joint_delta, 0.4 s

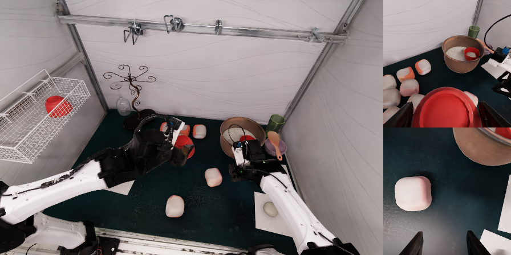R joints 13 73 58 -47 -1 -3, 302 -234 150, 46 11 -88, 28 -96 3, 50. L joints -54 77 72 -18 -20 -10, 295 -3 320, 78 -51 -36, -53 -85 3, 78. Camera -91 -58 804, 69 4 -72, 10 -99 4

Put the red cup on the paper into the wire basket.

R583543459553506531500 L544443509393453468494
